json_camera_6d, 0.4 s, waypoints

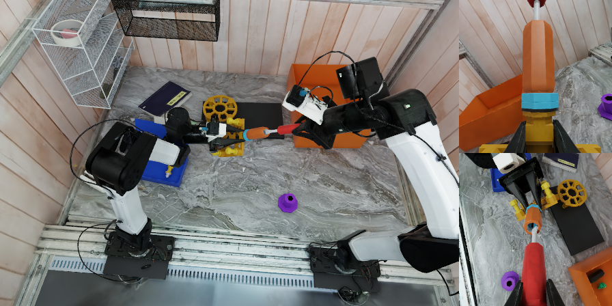R 167 -60 686, -57 8 82, 39 -85 36, 21. L 33 -51 840, 100 3 -4, -4 99 -10, 22. Camera 894, 1 -52 -85
{"right": {"position": [0.167, -0.060, 0.686], "rotation": [-0.726, -0.521, -0.449, 0.389, -0.850, 0.356], "gripper": 0.021}, "left": {"position": [0.033, -0.051, 0.840], "rotation": [-0.041, -0.097, -0.994, -0.039, 0.995, -0.096], "gripper": 0.022}}

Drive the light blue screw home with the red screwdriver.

{"right": {"position": [0.164, -0.066, 0.681], "rotation": [-0.801, 0.213, -0.560, -0.193, -0.976, -0.096], "gripper": 0.016}, "left": {"position": [0.033, -0.050, 0.840], "rotation": [-0.037, -0.096, -0.995, -0.039, 0.995, -0.095], "gripper": 0.017}}
